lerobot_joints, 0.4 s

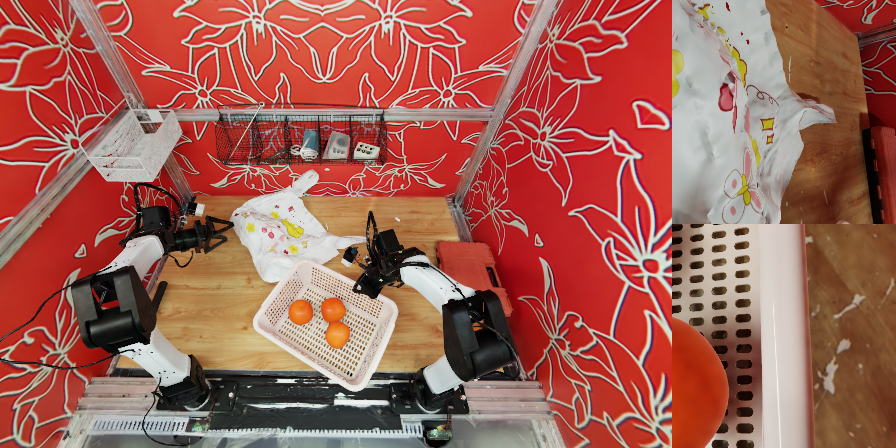R joints 19 88 56 -41 -29 -32, 273 -124 92, 10 56 -83, 84 -50 -23, 14. L joints 19 98 69 -27 63 -15, 409 285 188, 53 -76 -37, -12 -50 86, 92. Camera -139 -67 871, 65 1 -76, 1 -100 0
{"right_j1.pos": 19.3, "right_j2.pos": 87.8, "right_j3.pos": 55.6, "right_j4.pos": -40.6, "right_j5.pos": -29.0, "right_j6.pos": -32.0, "right_grip.pos": 15, "left_j1.pos": 18.6, "left_j2.pos": 97.7, "left_j3.pos": 68.5, "left_j4.pos": -26.9, "left_j5.pos": 63.4, "left_j6.pos": -14.9, "left_grip.pos": 100}

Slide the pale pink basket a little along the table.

{"right_j1.pos": 20.3, "right_j2.pos": 70.5, "right_j3.pos": 41.7, "right_j4.pos": -32.2, "right_j5.pos": -14.9, "right_j6.pos": -8.4, "right_grip.pos": 11, "left_j1.pos": 18.6, "left_j2.pos": 97.7, "left_j3.pos": 68.5, "left_j4.pos": -26.9, "left_j5.pos": 63.4, "left_j6.pos": -14.9, "left_grip.pos": 99}
